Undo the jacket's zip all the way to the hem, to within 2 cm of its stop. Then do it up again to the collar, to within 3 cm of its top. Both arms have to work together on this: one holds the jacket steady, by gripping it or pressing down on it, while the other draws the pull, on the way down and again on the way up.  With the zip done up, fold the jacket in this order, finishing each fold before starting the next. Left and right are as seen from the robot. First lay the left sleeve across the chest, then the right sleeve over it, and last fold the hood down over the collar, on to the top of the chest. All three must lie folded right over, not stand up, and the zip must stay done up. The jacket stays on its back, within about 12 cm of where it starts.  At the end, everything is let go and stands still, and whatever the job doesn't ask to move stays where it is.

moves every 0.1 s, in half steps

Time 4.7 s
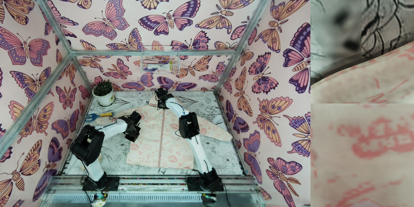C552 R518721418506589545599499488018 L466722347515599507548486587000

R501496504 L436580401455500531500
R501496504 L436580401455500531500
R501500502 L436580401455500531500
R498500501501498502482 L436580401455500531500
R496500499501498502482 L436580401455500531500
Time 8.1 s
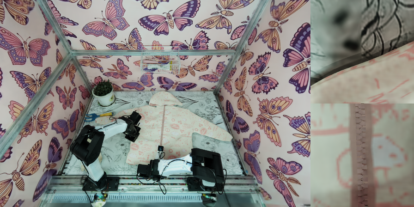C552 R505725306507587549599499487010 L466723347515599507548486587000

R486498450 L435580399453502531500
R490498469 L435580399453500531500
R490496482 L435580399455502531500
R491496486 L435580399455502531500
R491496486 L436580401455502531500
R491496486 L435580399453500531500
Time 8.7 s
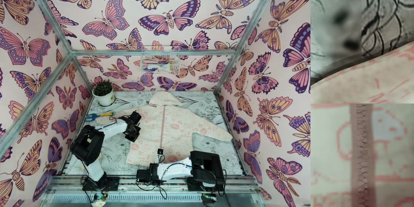C552 R505725303507587549599499488010 L466723347515599507548486587000

R491496486 L435580399453502531500
R492498488 L436580401455502531500
R495498491 L436580401455502531500
R495498491 L437580400455502531500
R496496493 L438580402455502531500
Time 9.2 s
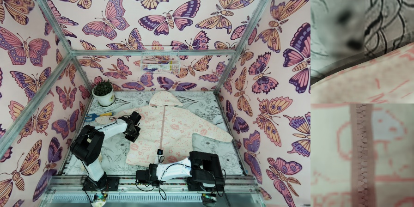C552 R504725302507587549599499487010 L466723347515599507548487587000

R496496495 L436580403455502531500
R496496495 L436580403455500531500
R496498495 L436580403455500531500
R497496497 L436580403455502531500
R497498497 L437580404457502530500
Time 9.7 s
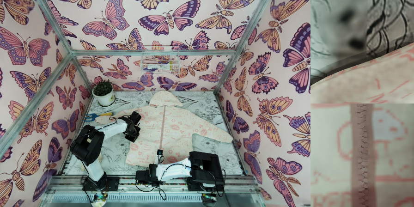C552 R504725302507587548599499487010 L466723347515599506548487587000

L437580404457502530500
R497498499 L437580404458502532500
L437580404458502532500
L437580404458502532500
R491496530499488498491 L435580407458500532500
R482494562499478498491 L435580405458500532500
R488492604499478498491 L435580407458500532500
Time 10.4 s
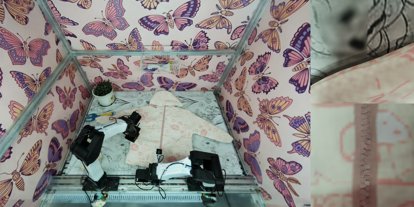C552 R504725302507588546599497490010 L466723347515599506548488587000

R498490641503484501491 L435580405458500532500
R502490661508488504491 L435580407458500532500
R504488666511490507491 L435580407458500532500
R506488666513492507491 L435580407458500532500
R508488667513494507491 L435580407458500532500
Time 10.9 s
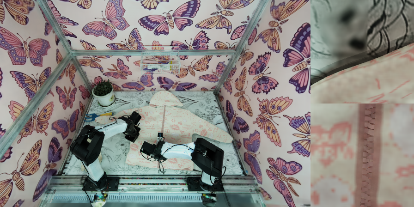C552 R507724326507591541600495494010 L466723347515599506548488587000

R511488668512496505491 L435580407458500532500
R513488670514498504491 L435580407458500532500
R516488671513500502491 L435580407458500532500
R517488669513500502491 L435580405458500532500
R519490670511502503491 L435580407458500532500
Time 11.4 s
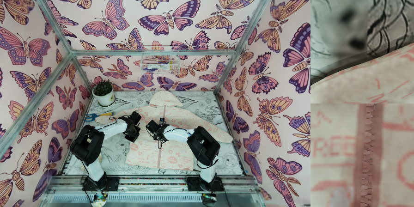C552 R511723355507592540600495495010 L466723347515599506548488587000

R521490667511502503491 L435580405458500532500
R522492665511502503491 L435580407458500532500
R525492662509504503491 L435580405458500532500
R529494661509506501491 L435580407457500530500
R532496658507506502491 L435580407458500532500
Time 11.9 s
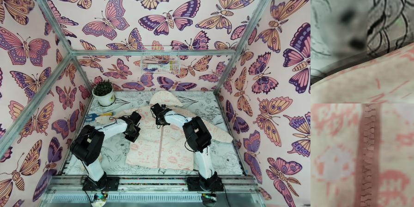C552 R514722381507592539600495494010 L466723347515599506548487587000

R532496658509508503491 L437580404457500530500
R532494656509510503491 L439580404457500530500
R532496637509510503491 L437580404457500530500
R531498618509510503491 L437580404457500530500
R527496607514512506491 L439580404457500530500
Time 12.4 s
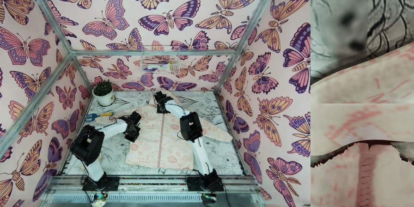C552 R517722407507592539600495495010 L465723347514599506548487587000

R524492610519514509491 L439580404457500530500
R522494585519514509491 L436580401453500531500
R520494563517514507491 L434580395451500532500
R517496543515512508491 L442550413461496529500
R517496541515512508491 L449520432470494526500
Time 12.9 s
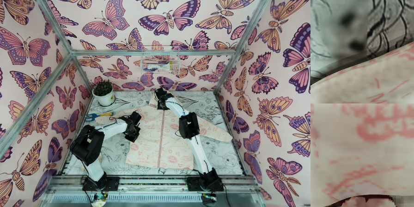C552 R517721414507591540600495494010 L465723347514599506548487587000

R516494543517512507491 L447486450482488529514
R513492548519512509491 L441462460492484534507
R515472541522512510491 L446412489518480530511
R518454530522512510491 L461360531548478521505
R521440519522510510491 L458352555569478514520
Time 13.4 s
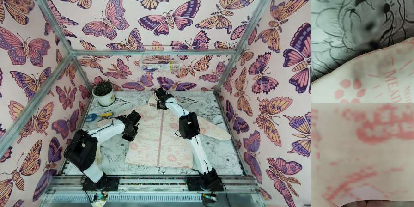C552 R516721416503589545600499494011 L461711347504598518542482589016

R521416512523510512491 L442376556576476514516
R507408508523506512491 L413422544570472518524
R495406504522504510491 L396454537567470519516
R484416497519500509491 L390456543570470518524
R477430488517498507491 L387444554576468514516
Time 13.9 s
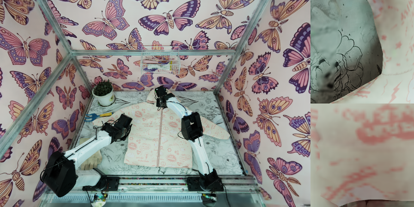C552 R512711415497586551600505498010 L447699352494582557533448579054

R491448492514502504491 L386430558580468515524
R509460501511506503491 L386424558584466514516
R523466512509508501491 L393432548581468512523
R529468514509510501491 L401440539576468510515
R532466515509510501491 L417452530569470508512
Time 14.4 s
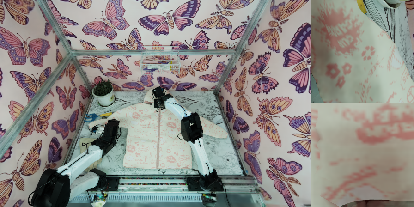C552 R508709412495585552600505501010 L427696358477552582524421556089

R530466516509510501491 L429458526565470507505
R527468513509510501491 L453492517550478507500
R524474511509508501491 L471526509534484508500
R519486509506508500491 L485532505525490505500
R511496507 L493520504522492504500
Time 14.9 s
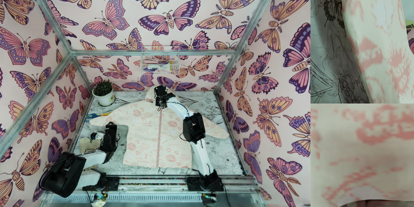C552 R511704413496583555600506498010 L421706358467538587523415546092

R501504504 L493514504516494503500
R497506503 L494526500506494505500
R494506502 L493516498504496505500
R496506501 L494502500503496503500
R497506503 L496488501507496502500
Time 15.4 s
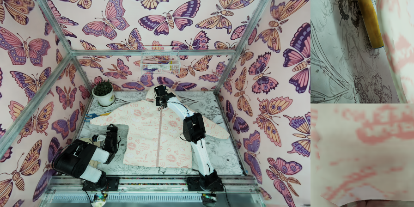C552 R512704414497583556600506497010 L420713358466536587524414545092

R499506503 L496488501505496503500
R497506503 L496490499503496503500
R497506503 L496492499
R499506503 L496494499
R499506503 L496494499
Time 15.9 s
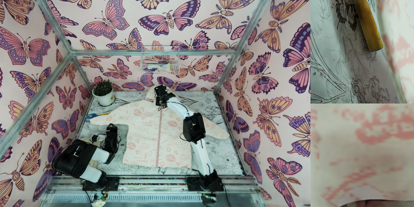C552 R512704414497583556600506497010 L420712358464535587524414545092

R499506503 L498496501
R498506501 L500496500
R499506503
R499506503
R501506502
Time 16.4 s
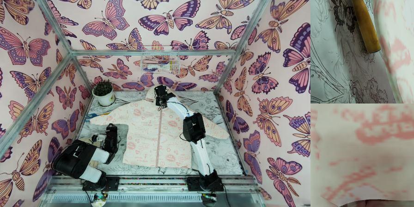C552 R512704414497583556600507496010 L420711358463534587524414544092

R500506500
hold
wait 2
R500502500498502501491 L512492519506526505500
R500502500497506499491 L522482537510550512500
R500502500498506501491 L499498538504546511500
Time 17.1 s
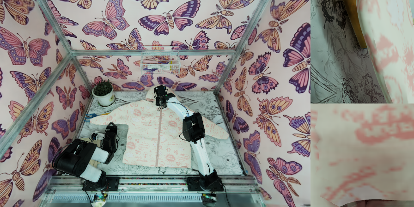C552 R511705414497583556600507496010 L420710360469532589528413541092

R501498497500506500491 L480516531497534511500
R502494493 L485512538498524507500
R502494493 L495504550499518504500
R500496492 L501488563503514501500
R500496492 L498486568503510501500
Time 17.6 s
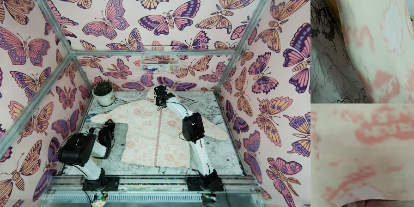C552 R512705415498582557600507493010 L415711368478532592537415538092

R500496492 L494492548499506503494
R500498492 L491496532494506506494
R501500489495500497491 L492494509492504509487
R501504489495498497491 L491486497491504511490
R503518489490498495491 L499464490494506521479
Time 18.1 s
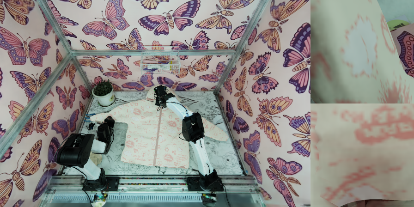C552 R512705415499582557599507492010 L414708373478531592541417538078

R507532487485498492491 L505452488494508529484
R503562495480498489491 L531434492498516540484
R501594502477496486491 L556422497501522550492
R501606502476496484491 L588422500501532558495
R501600497477496486491 L601428502501538563500
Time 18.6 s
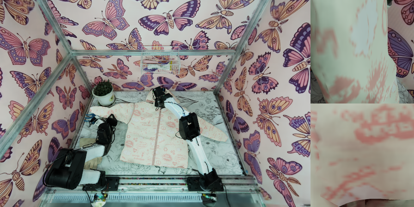C552 R511715417502586550599503490010 L424692372485522596566430527055

R503562497484496490514 L606436498501538565500
R501528497492494494500 L603438495504536566500
R507512489492494494519 L604450491504536568500
R512520479487494492508 L605462488504534568500
R503470495500500500500 L606480490503532570504
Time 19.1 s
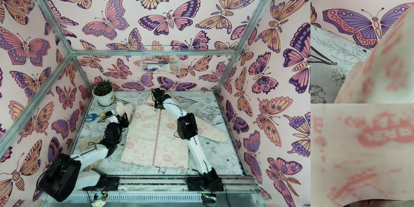C552 R511720417503587548599502490030 L446682369505517598592461502055

R493420511516506510500 L604492491503532570500
R510406499523516520500 L599508496506530572500
R531398480529526525500 L596522497504530572500
R564406451530536528508 L587536502504528574505
R584416447532544530508 L578536507507526571505
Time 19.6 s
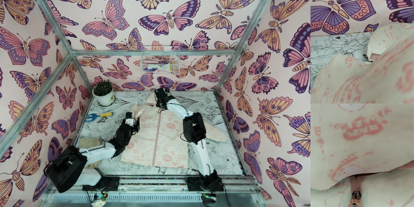C552 R515707410500582557596516477035 L466686367519522596598505479061

R601428439533548534510 L572546509507522571506
R613434438536552535506 L570554510507520571500
R620434435536556535508 L570560510509520568507
R618430436538556536505 L564564511508520565505
R614434435540556536509 L550564514508518558507
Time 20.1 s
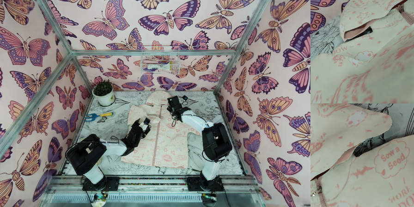C552 R536695394505569572577543453049 L479701367522533592581547464071

R616444428538556536506 L540562515506516553500
R617456426536556535511 L524554509504510541506
R617464424535556533508 L514550504503504530500
R616474422533556534515 L494542473496500520500
R615484418532556534511 L481538445490496514500
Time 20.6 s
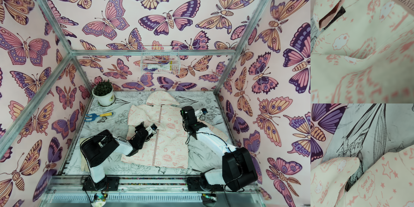C552 R557686377517553583544571446068 L482713365519540590563565458077

R616494414529554533516 L470520432482488502500
R615502412527554532510 L462504430475482493500
R607506414525548526514 L482452462474472470500
R602508418522546523509 L500422485474464456500
R584510434515536516510 L532436530468458451484
